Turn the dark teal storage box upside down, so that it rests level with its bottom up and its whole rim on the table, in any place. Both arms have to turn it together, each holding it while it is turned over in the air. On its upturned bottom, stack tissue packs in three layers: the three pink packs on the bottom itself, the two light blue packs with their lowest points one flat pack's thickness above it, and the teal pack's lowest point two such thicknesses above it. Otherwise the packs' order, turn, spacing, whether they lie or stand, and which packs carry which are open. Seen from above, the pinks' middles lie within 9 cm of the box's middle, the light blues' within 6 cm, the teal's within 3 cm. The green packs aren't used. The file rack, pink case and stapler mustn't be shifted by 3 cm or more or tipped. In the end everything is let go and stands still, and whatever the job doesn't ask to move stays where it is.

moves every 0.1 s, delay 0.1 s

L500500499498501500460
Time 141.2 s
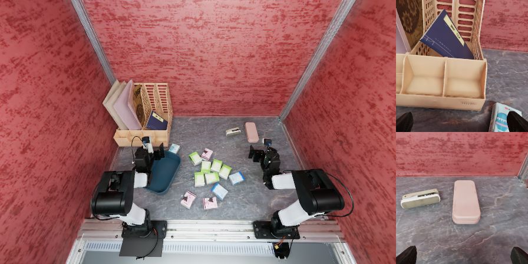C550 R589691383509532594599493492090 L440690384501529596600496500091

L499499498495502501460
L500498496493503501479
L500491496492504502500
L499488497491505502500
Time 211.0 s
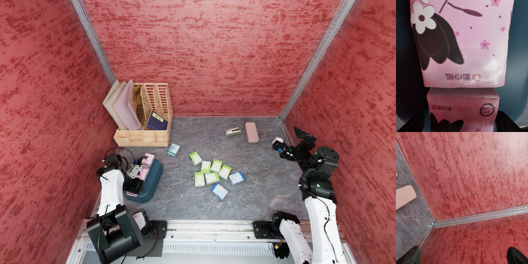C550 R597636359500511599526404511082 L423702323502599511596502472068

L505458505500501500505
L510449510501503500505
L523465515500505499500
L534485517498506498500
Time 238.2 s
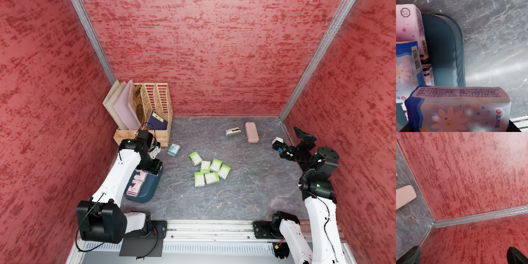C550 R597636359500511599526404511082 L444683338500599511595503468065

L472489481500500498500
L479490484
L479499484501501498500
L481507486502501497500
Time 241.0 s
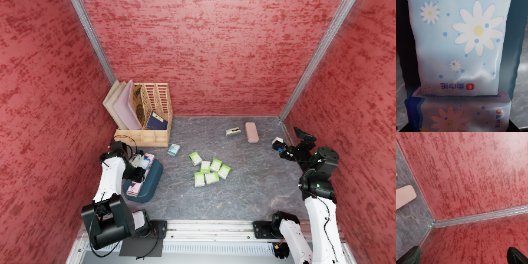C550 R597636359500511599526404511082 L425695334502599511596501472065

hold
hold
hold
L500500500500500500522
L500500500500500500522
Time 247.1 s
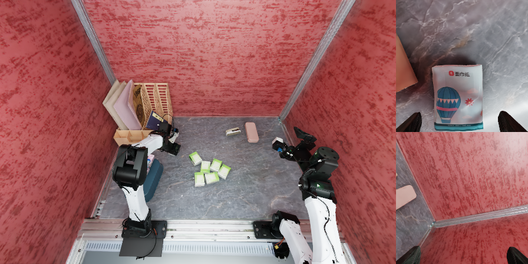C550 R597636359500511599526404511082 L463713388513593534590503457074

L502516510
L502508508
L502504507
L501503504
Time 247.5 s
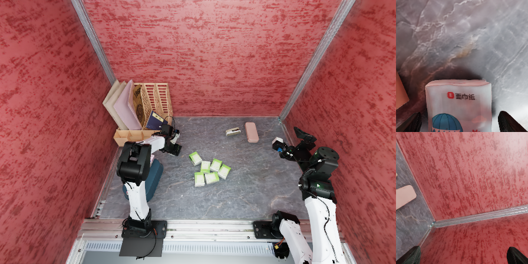C550 R597636359500511599526404511082 L464718391513593535591503458074

L500501502
hold
L500500501500499500495
L500500501500499500495
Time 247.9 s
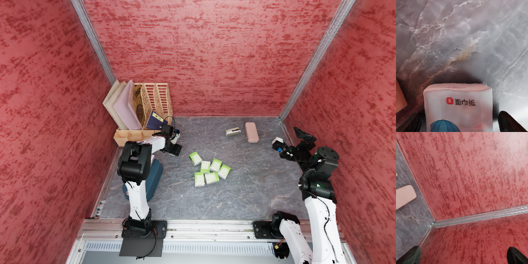C550 R597636359500511599526404511082 L464719391513593535591503458072

L500500501500499500491
L500500501500500500491
L500500501500500500491
L500500501500500500491
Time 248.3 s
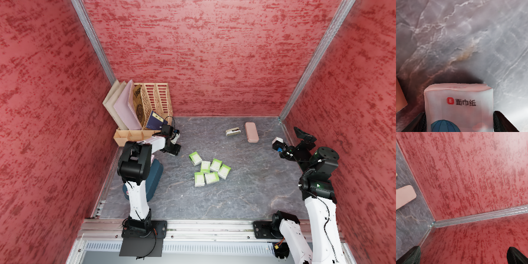C550 R597636359500511599526404511082 L464719391513593535591503459061

L500485501500500500491
L500469501500500500491
L500451491500499500491
L500437481501499499491
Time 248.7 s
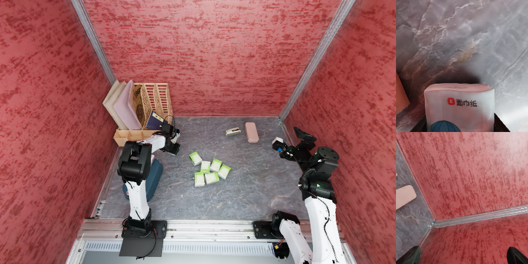C550 R597636359500511599526404511082 L464717392512593534591503459049

L498441466501498499491
L497451458501498499491
L495469452499497500495
L491482447496497501495
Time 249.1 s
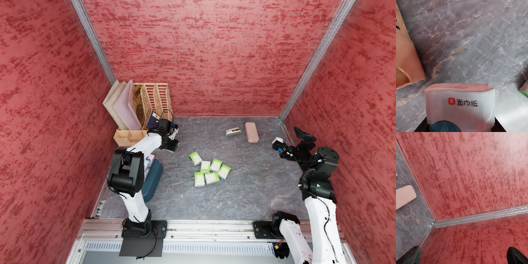C550 R597636359500511599526404511082 L465699383514592538592503460045

L487483450497496501495
L485480453499496500506
L482477456500496500500
L478477457499496500500
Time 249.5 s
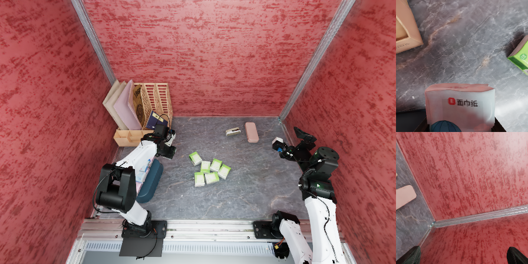C550 R597636359500511599526404511082 L462695369512592537593503462045

L475479457498496500500
L479486466498497501500
L477488466497498501500
L474487466497498501500
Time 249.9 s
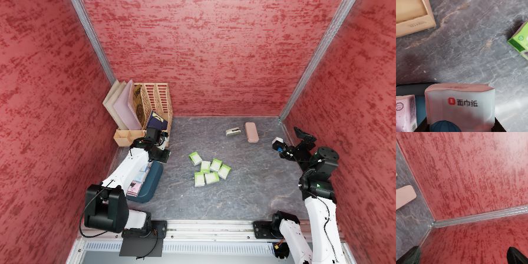C550 R597636359500511599526404511082 L456688361510592538594503467045

L468485462497498500500
L477486467
L478487468498501499500
L476489467497502499500
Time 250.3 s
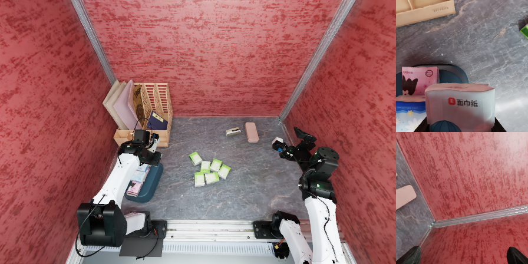C550 R597636359500511599526404511082 L446684355507592539596504472045

L471487467498501499500
L470484468498502499500
L474483471499503499500
L480483477500504498500
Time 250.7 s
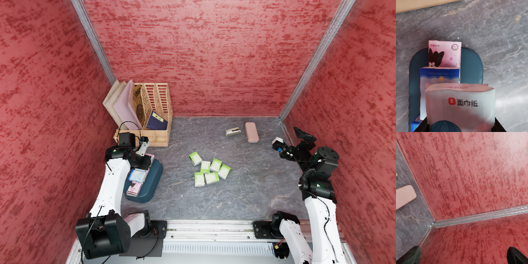C550 R597636359500511599526404511082 L435681347505593537597504477045

L489494485501505498500
L497504490502506498500
L501511494502506498500
L501514495501505498500
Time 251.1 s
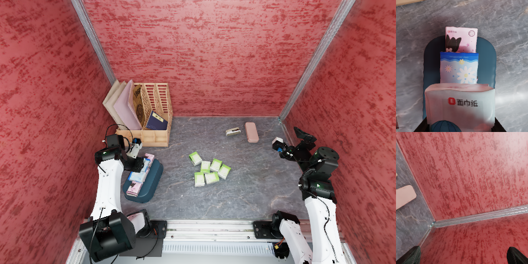C550 R597636359500511599526404511082 L429682343506594535597503476045

L500510499503504499500
L499507501504503499500
L499507501503502499500
L499506500503502498500
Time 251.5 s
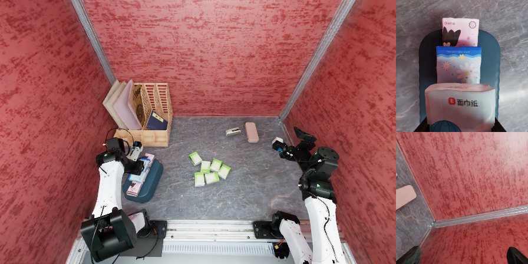C550 R597636359500511599526404511082 L428685343506594535597503474045

L500507500503502498500
L500508500502502498500
L502506500502502498500
L502502500502502498500
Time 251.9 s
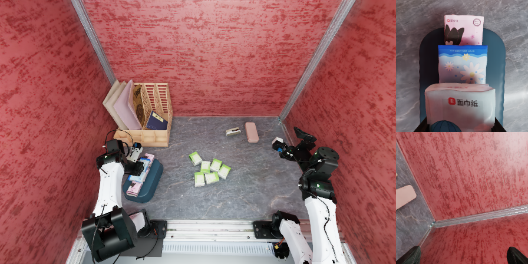C550 R597636359500511599526404511082 L427687343506593535597504474045

L502500499502502498500
L503500498502502498500
L503500498
L503500498
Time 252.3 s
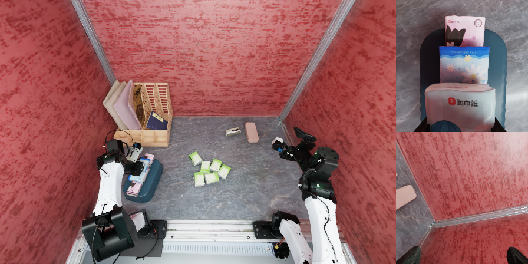C550 R597636359500511599526404511082 L427688344506593536596504474045

L503500498
L503499499
L502498499
L501497500
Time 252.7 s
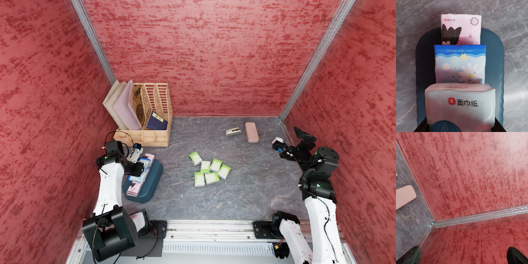C550 R597636359500511599526404511082 L427688343508593536596502473045

hold
hold
hold
hold
L499500500500499500525
